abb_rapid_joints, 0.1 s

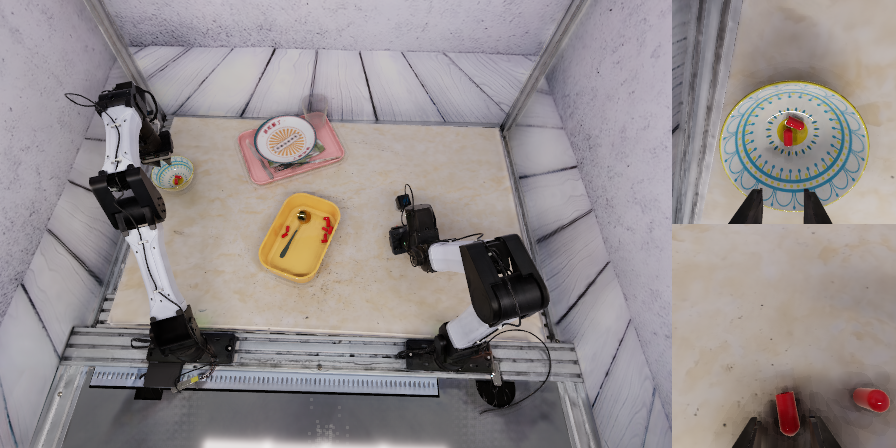R joints 17 91 28 13 1 -1, 331 -207 20, 62 17 -76, 28 -96 1, 26. L joints 17 144 143 -82 0 1, 484 461 109, 13 4 -99, 30 -95 0, 22. Camera -165 -37 951, 48 1 -87, 3 -100 1
T_ROB_R: MoveAbsJ [16.8,91.1,27.8,13.2,0.8,-0.6], vmax, fine, tool0;
T_ROB_R: g_MoveTo 26.2;
T_ROB_L: MoveAbsJ [17.3,144.0,143.4,-81.9,0.2,1.0], vmax, fine, tool0;
T_ROB_L: g_MoveTo 21.5;

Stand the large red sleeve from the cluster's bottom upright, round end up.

T_ROB_R: MoveAbsJ [16.3,91.7,19.1,40.3,-0.2,-0.9], vmax, fine, tool0;
T_ROB_R: g_MoveTo 27.4;
T_ROB_L: g_MoveTo 21.8;
